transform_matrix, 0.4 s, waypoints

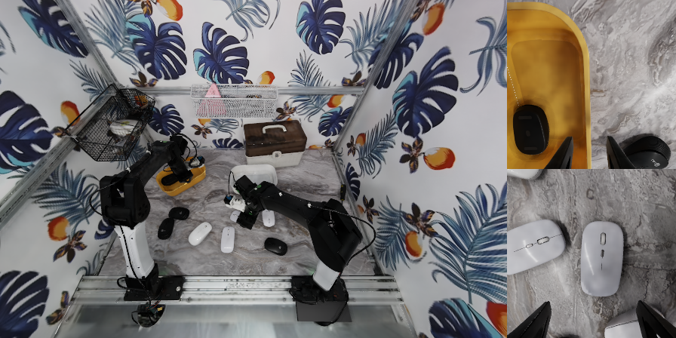R 254 -31 81, 7 26 -96, 93 -36 -3, 81. L 441 269 104, 14 2 -99, -77 -62 -13, 34. Camera -56 -62 796, 63 0 -78, 0 -100 0
right matrix: 0.354 0.932 0.070 0.254 0.897 -0.360 0.255 -0.031 0.263 -0.027 -0.964 0.081; gripper: 0.081
left matrix: 0.617 -0.774 0.140 0.441 -0.784 -0.620 0.025 0.269 0.068 -0.125 -0.990 0.104; gripper: 0.034

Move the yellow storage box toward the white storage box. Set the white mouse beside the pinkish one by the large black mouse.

right matrix: 0.397 0.908 0.136 0.271 0.855 -0.419 0.306 -0.019 0.334 -0.005 -0.942 0.077; gripper: 0.080
left matrix: 0.634 -0.759 0.148 0.439 -0.771 -0.636 0.034 0.272 0.068 -0.136 -0.988 0.107
